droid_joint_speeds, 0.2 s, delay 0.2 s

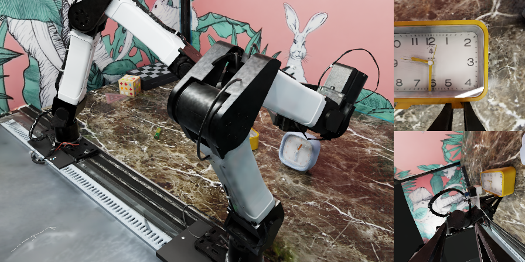R joints -6 64 32 0 -71 75, 270 -170 208, 37 91 -17, -32 -5 -95, 48. L joints -55 111 72 -33 -13 -35, 261 -22 32, 35 -14 -93, -34 -94 1, 16. Camera -406 -567 579, 62 59 -51, 69 -73 0

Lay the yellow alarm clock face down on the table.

[0.00, 0.00, 0.00, 0.00, 0.00, 0.00, 0.50, 0.18, -0.28, 0.06, -0.21, 0.26, 0.04, 1.00]
